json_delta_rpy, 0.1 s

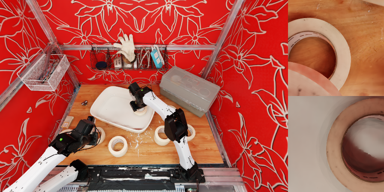R 402 -3 128, 30 18 -94, 52 -86 0, 49. L 179 244 144, 51 -3 -86, -7 -100 -1, 25. Camera -133 -54 880, 65 0 -76, 0 -100 0

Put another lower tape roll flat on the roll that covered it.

{"right": {"position": {"x": 3.3, "y": 2.0, "z": -4.5}, "rotation": {"roll": 0.2, "pitch": -0.1, "yaw": 0.1}, "grip": 0.57}, "left": {"position": {"x": 8.2, "y": -4.7, "z": -0.3}, "rotation": {"roll": -0.7, "pitch": -1.3, "yaw": -0.8}, "grip": 0.13}}
